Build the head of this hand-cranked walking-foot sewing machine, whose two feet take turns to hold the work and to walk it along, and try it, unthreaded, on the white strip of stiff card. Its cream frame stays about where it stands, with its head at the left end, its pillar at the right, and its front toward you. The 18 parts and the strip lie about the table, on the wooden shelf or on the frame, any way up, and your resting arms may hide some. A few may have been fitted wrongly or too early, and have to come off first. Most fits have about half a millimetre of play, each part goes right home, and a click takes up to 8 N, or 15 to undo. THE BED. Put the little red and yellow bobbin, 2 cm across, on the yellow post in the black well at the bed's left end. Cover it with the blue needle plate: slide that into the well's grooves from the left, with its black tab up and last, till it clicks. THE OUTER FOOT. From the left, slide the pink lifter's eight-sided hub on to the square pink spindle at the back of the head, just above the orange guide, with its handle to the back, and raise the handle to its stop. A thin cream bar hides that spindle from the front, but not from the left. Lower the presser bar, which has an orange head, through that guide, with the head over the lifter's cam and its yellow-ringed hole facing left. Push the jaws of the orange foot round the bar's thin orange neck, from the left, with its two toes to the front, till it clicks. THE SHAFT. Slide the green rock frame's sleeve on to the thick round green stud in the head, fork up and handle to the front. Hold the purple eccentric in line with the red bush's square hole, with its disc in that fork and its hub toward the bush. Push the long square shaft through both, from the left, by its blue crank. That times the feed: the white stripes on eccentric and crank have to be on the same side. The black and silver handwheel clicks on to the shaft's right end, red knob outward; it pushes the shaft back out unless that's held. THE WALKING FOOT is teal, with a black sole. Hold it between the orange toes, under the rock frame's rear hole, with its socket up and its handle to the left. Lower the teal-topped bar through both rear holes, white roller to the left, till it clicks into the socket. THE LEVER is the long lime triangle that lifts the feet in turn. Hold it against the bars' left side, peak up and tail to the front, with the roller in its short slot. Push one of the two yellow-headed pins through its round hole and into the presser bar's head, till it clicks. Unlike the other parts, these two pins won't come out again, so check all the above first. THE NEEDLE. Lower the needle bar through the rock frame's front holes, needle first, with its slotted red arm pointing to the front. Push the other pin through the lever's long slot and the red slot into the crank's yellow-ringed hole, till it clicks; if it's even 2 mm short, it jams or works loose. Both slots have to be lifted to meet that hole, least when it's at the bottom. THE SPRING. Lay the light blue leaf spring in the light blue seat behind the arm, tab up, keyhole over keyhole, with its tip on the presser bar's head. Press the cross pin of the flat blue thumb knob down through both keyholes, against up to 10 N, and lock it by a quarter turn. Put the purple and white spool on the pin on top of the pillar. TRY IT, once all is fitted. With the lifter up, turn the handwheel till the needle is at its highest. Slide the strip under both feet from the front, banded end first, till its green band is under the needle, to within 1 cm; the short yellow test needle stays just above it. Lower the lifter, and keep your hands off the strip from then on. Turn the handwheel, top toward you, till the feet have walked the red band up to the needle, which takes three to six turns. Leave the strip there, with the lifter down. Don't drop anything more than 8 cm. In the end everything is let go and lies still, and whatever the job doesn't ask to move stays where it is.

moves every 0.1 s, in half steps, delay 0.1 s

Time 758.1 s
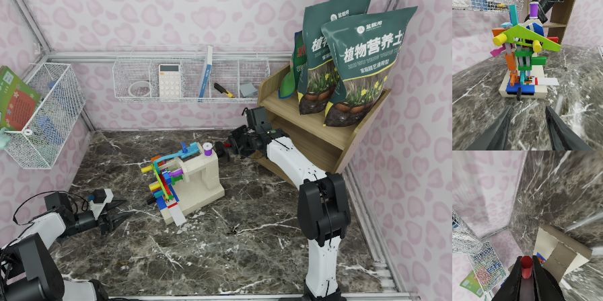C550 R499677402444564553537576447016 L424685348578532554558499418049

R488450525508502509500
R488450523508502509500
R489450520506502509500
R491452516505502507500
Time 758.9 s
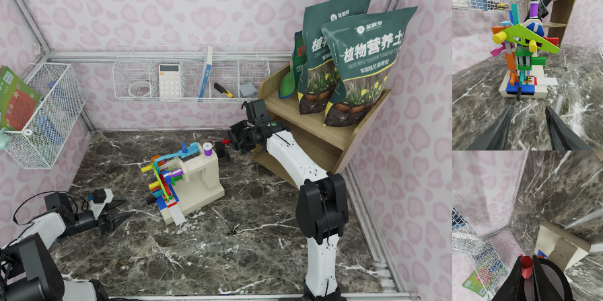C550 R499672402445566551538574444016 L424685348578532554558499418049

R500464498499500506500
R501466494499500506500
R504470491497500505500
R508470486495502505500
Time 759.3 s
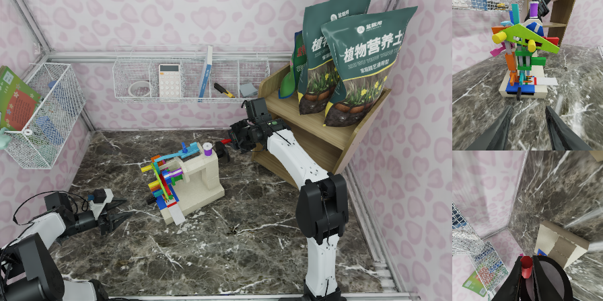C550 R499671401446567550538573444016 L424685348578532554558499418049

R511470482495502505500
R514476475492502503500
R519478468490502502500
R521482461488502500500
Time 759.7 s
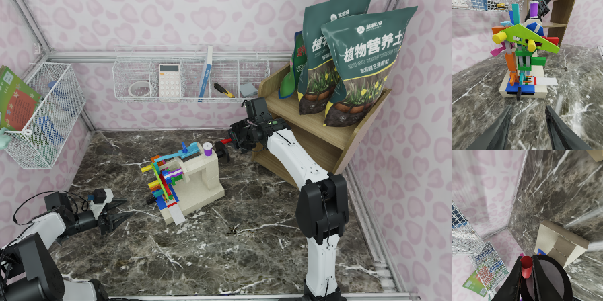C550 R500670401446567550538573443016 L424685348578532554558499418049

R525488457486502501500
R525498457486502499500
R525508457484502499500
R523516459484502499500
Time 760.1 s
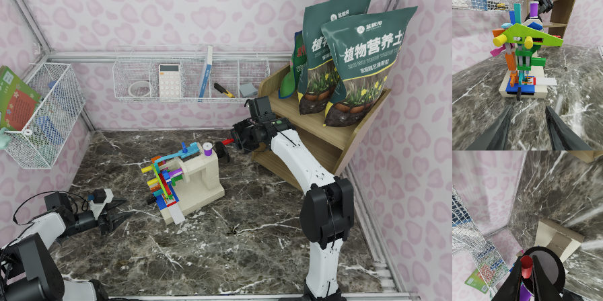C550 R502667397447568550538572442016 L424685348578532554558499418049

R521522460484502499500
R521528460482500499500
R519530462482500499500
R517534462482500499500
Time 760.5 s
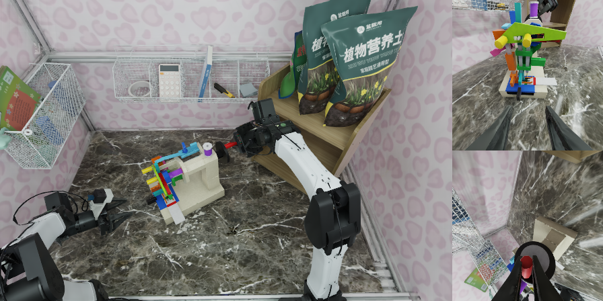C550 R504667394447569550538571441016 L424685348578532554558499418049

R517538462483500497500
R516540465484500499500
R515540471486500499500
R512534477490500500500
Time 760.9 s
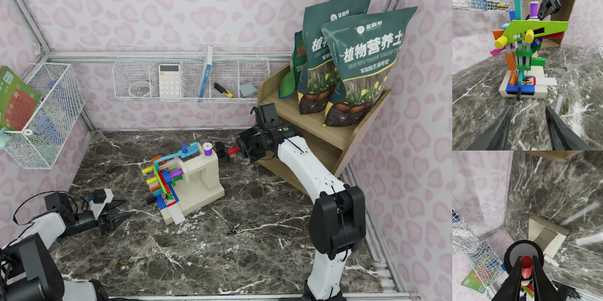C550 R507671389448572547538568438016 L424685348578532554558499418049

R511524482494500501500
R509514484
R511512484
R513516483
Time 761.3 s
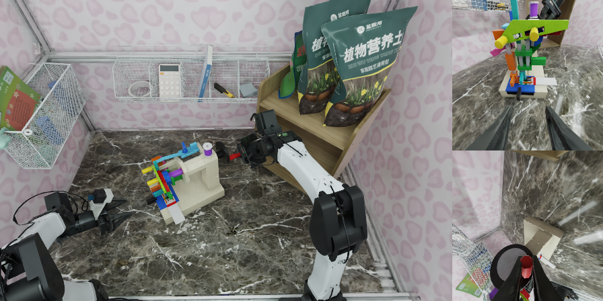C550 R507675388449572546539567437016 L424685348578532554558499418049

R513520483494500499500
R514522485494500499500
R514524487496500499500
R512518490498500500500
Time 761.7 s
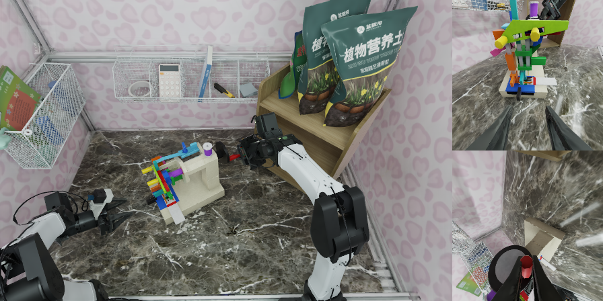C550 R507677389448571548538569439016 L424685348578532554558499418049

R509514492500500502500
R509512494
R507512495498500502500
R506510497
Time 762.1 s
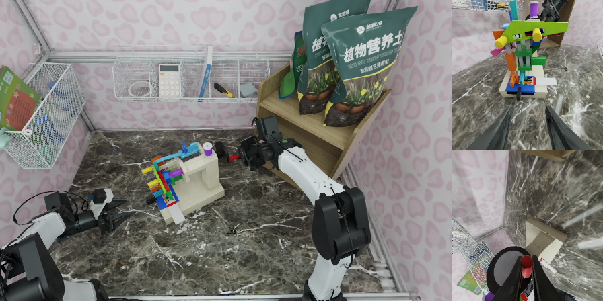C550 R507677389447569550537572441016 L424685348578532554558499418049

R504506497
R504504497
R504504497
R506504497
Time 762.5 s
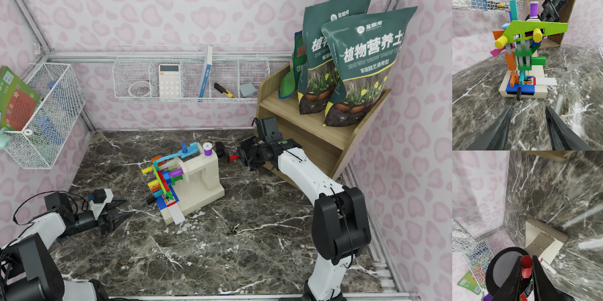C550 R507678389447568550537572441016 L424685348578532554558499418049

R504504497
R504504497
R504504497
R504504497
R504504497
R504504497
R504506497
R504506497
